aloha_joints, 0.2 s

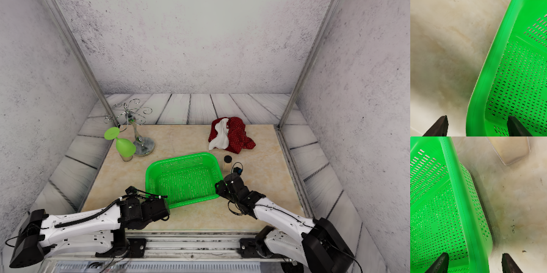R joints 39 61 25 -10 4 55, 243 -134 85, 60 37 -71, -14 -83 -54, 56. L joints -68 59 35 -60 -37 -107, 156 200 98, 59 15 -79, 57 -77 28, 57. Camera -139 -59 888, 67 1 -75, 0 -100 -1
[-1.180, 1.026, 0.616, -1.052, -0.645, -1.869, 0.60, 0.673, 1.072, 0.440, -0.175, 0.067, 0.953, 0.58]

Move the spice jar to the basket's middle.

[-1.182, 1.017, 0.608, -1.052, -0.658, -1.902, 0.64, 0.664, 1.072, 0.452, -0.159, 0.066, 0.953, 0.65]
